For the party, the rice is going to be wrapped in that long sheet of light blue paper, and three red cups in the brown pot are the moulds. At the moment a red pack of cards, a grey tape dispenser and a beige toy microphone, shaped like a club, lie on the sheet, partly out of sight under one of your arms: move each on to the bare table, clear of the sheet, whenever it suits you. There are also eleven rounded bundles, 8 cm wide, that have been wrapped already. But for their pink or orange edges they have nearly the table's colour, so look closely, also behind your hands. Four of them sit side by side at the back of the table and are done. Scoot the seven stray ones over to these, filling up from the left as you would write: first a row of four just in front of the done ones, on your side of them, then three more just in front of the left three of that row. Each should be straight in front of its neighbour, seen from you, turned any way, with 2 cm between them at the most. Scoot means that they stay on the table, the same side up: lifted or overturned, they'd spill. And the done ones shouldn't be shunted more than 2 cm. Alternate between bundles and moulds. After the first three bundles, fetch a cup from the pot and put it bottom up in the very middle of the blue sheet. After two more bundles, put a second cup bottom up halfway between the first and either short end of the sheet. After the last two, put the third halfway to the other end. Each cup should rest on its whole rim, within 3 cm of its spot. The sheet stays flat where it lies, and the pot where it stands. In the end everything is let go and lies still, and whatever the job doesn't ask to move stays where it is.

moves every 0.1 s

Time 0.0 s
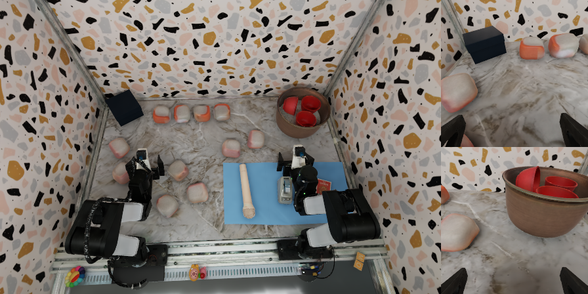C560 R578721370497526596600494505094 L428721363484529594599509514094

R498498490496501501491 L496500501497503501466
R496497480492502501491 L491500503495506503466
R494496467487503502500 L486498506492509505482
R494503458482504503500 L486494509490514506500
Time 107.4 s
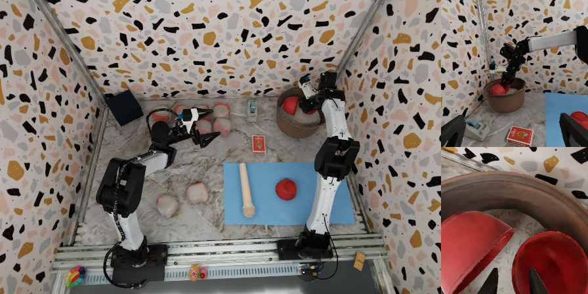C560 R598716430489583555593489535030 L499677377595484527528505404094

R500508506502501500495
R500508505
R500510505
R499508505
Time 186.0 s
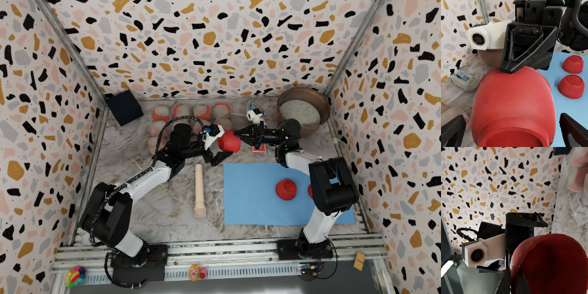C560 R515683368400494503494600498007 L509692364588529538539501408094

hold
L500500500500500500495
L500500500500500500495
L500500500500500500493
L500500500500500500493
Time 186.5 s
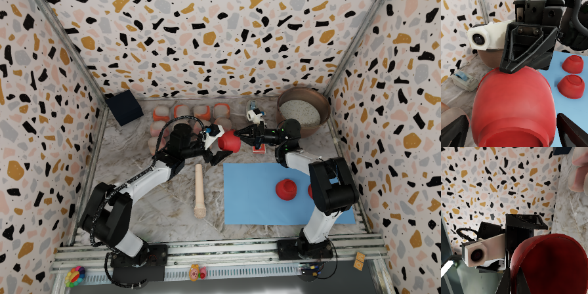C560 R515683368400494503494600498007 L509692364588529538539501408086

L500500500500500500493
L500500500500500500493
L500500500500500500493
L499500501500500500493
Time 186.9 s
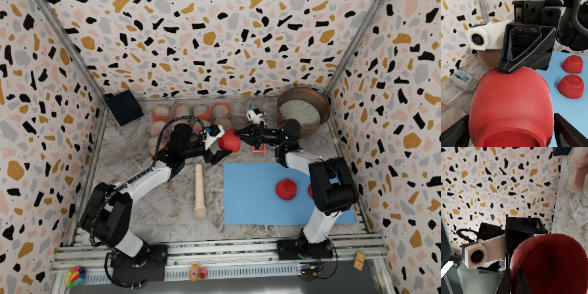C560 R515683368400494503494600498007 L509692364588529537539501408080

L499500501500500500495
L499500501500500500495
L500500500500500500506
hold
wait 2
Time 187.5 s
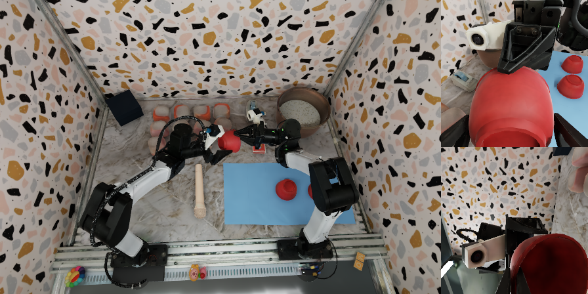C560 R515683368400494503494600498007 L509692364588529537539501408080

R500500499500499500540
R501500499500499500540
R501500500500499500540
R502500501500500500540
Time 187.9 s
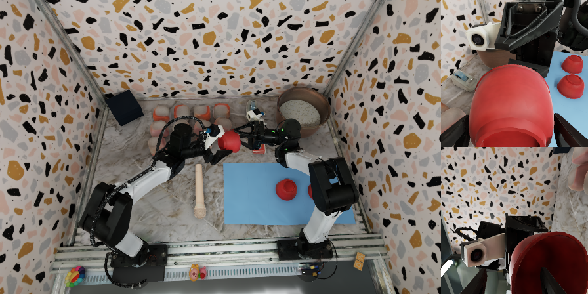C560 R515683367400494502494600498064 L509692364588529537539501408080

R512501506500501500539 L491497496
R524501511501501500520 L483494492500500501500
R535498517501504500505 L485497486498500505500
R542493521501507500500 L488500480496500508500
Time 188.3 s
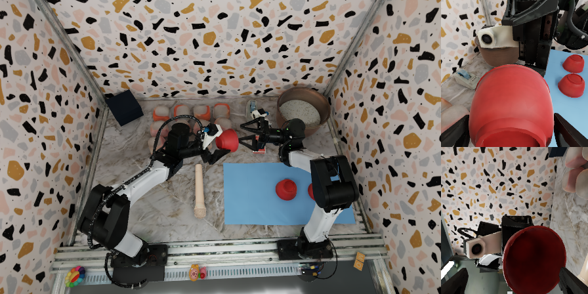C560 R522686371400495505495600496093 L507691364587530538540501408080

R542486521502508501500 L493505476495500511500
R539479521503509501500 L500513479494499514500
R538475522503511501500 L508516480493499515500
R538474523503512500500 L512515481493499516500
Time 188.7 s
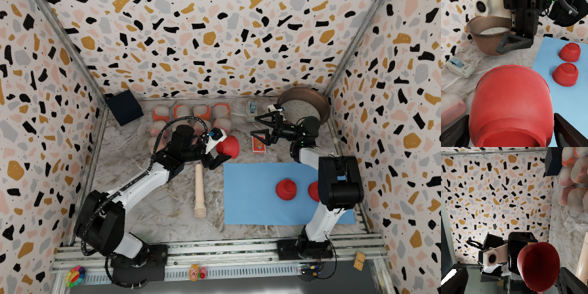C560 R534683378401494515494600497093 L509693358583542536540500408080

R527477517502510500500 L506511487495499513500
R528473517503511500500 L506518488494498515500
R531469518504512500500 L508525487492497518500
R532466520505513500500 L511527485491497519500
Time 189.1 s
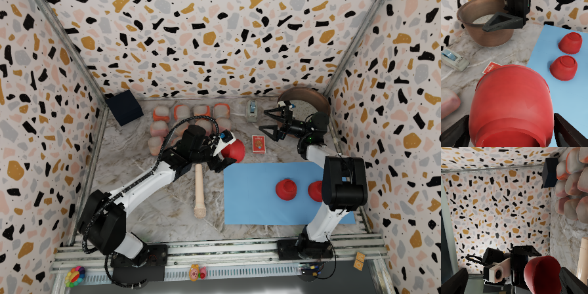C560 R542681383403495524494600495093 L514695355577553535541500409080

R536465522505515500500 L514530481490497521500
R535465521505515500500 L513533480488496524500
R531467518505514500500 L514535479487495526500
R528469516505513499500 L514537477486494528500
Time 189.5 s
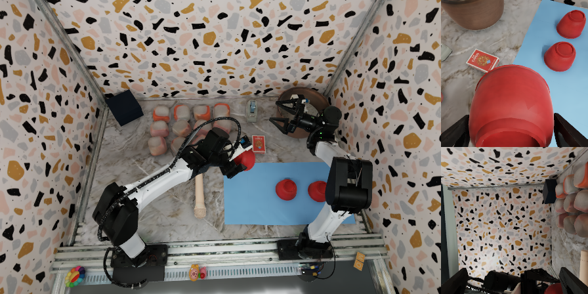C560 R552677390407495535493600496093 L523701351566570530541500409080

R522472512505511499500 L510539476486493529500
R518473510505509499500 L508539476486493530500
R514474507505507499500 L506539475485493531500
R512475505506506499500 L504538474485493531500
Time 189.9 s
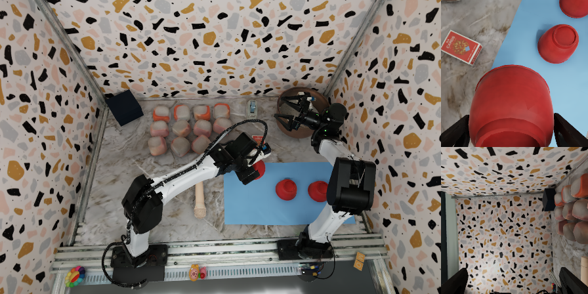C560 R556675393409496540493600495093 L534709346547585523544500410080

R509476503506505499500 L502537473485493531500
R508477501506504499500 L499537471485494532500
R507477501506504499500 L496541471485494532500
R506476501507504499500 L490543472486495531500
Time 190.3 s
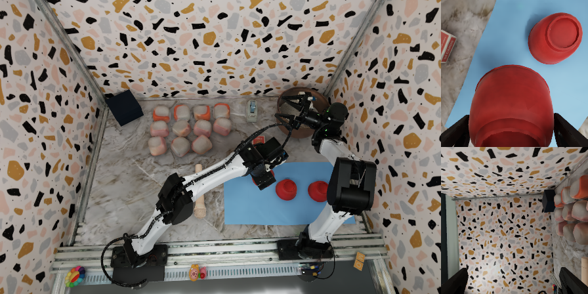C560 R556675393409496541493600494093 L545718341528595514547499412080

R506476500507504499500 L480536475488496526500
R506476500507504499500 L473533480490496522500
R505479500506503499500 L471526485493497517500
R503485500505502499500 L478523489495498513500
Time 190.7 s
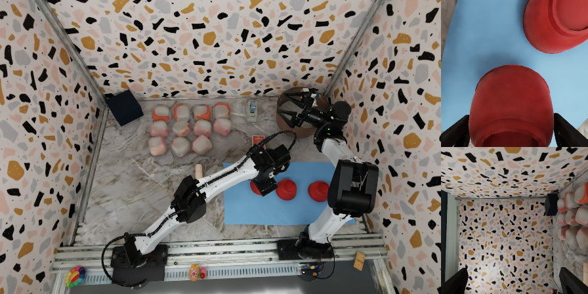C560 R558669393410494543494600500093 L544726338516598507549499413080

R501495500 L481523491496499511500
R501502501 L482526491496499511500
R500504501 L483527491496499511500
R500504500 L485525492496499510500
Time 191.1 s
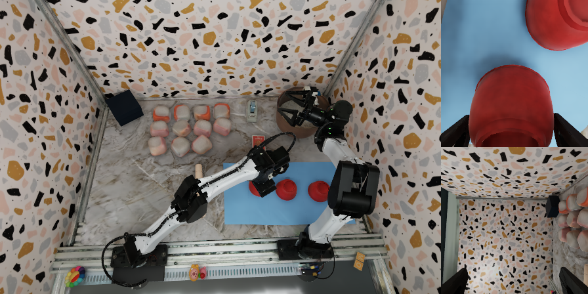C560 R558668393410494544494600502093 L543729337513599507550499413080

R500504500 L486524491496500509500
R500504500 L485523491496500509500
R500504500 L485522491496500509500
R500504500 L486519491496500509500
